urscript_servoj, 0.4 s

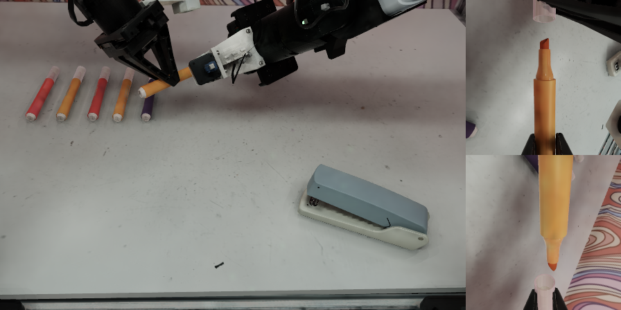R joints 38 101 56 6 -1 -91, 371 -13 95, 59 49 -64, 49 41 77, 14. L joints -21 109 82 -58 34 22, 311 79 100, -15 -55 -82, -66 -57 49, 14. Camera -142 9 411, 70 -4 -71, -2 -100 3
servoj([0.6603, 1.7621, 0.9696, 0.0998, -0.0226, -1.5956]) # right
rq_move(215) # right
servoj([-0.3711, 1.9098, 1.4338, -1.0127, 0.5974, 0.3795]) # left
rq_move(215) # left

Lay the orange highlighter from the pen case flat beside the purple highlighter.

servoj([0.6655, 1.7637, 0.9958, 0.0708, -0.0491, -1.6096]) # right
rq_move(255) # right
servoj([-0.3711, 1.9098, 1.4322, -1.0126, 0.5951, 0.3795]) # left
rq_move(255) # left
